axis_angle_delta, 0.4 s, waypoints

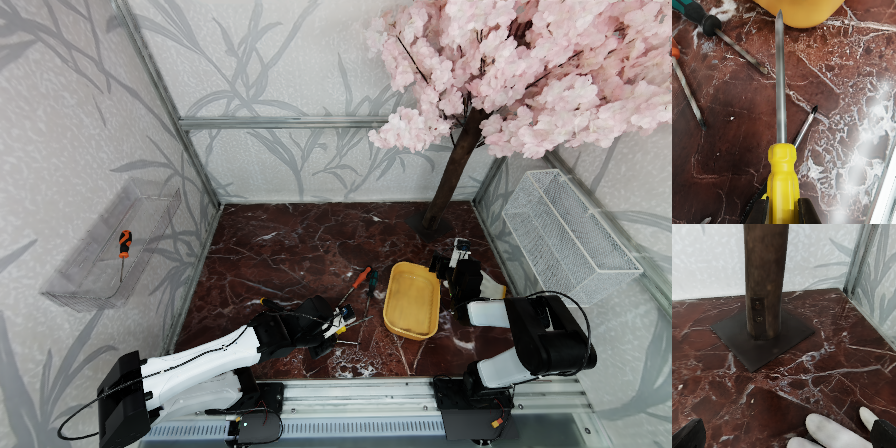R 384 -328 112, 93 -20 -30, -20 -98 3, 94. L 136 70 115, 28 -50 -82, -91 -41 -7, 17. Camera -121 63 886, 64 -1 -77, -2 -100 0

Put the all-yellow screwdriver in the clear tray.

right position: 0.0 0.0 0.0
left position: 4.4 13.7 10.0; rotation: 0.53 -0.25 0.81 17.2; gripper: 0.1
